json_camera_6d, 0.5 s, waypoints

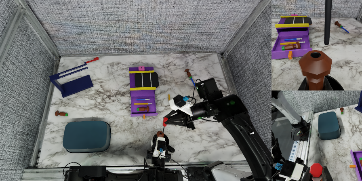R 124 115 628, -89 34 30, -6 -75 66, 15. L 111 228 760, 15 -74 66, 99 11 -10, 21. Camera 914, 0 -44 -90
{"right": {"position": [0.124, 0.115, 0.628], "rotation": [-0.446, -0.570, -0.690, -0.060, -0.750, 0.659], "gripper": 0.015}, "left": {"position": [0.111, 0.228, 0.760], "rotation": [0.001, -0.667, -0.745, 0.989, 0.112, -0.099], "gripper": 0.021}}

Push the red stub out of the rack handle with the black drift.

{"right": {"position": [0.123, 0.122, 0.641], "rotation": [-0.452, -0.575, -0.682, -0.050, -0.747, 0.663], "gripper": 0.000}, "left": {"position": [0.118, 0.235, 0.765], "rotation": [-0.005, -0.667, -0.745, 0.987, 0.116, -0.110], "gripper": 0.000}}
